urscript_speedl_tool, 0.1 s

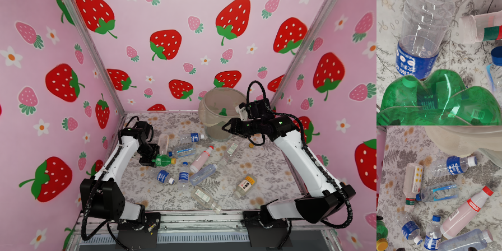R 183 563 440, -55 70 46, 81 57 10, 52. L -172 716 360, 26 96 3, 17 -7 98, 57. Camera 883, -1 77 64, 100 1 0

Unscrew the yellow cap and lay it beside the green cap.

speedl(in_tool([-0.098, -0.001, 0.001, 0.21, -0.13, 0.05]), a=5) # right
rq_move(114) # right
speedl(in_tool([-0.120, 0.073, 0.041, 0.07, -0.26, 0.14]), a=5) # left
rq_move(118) # left
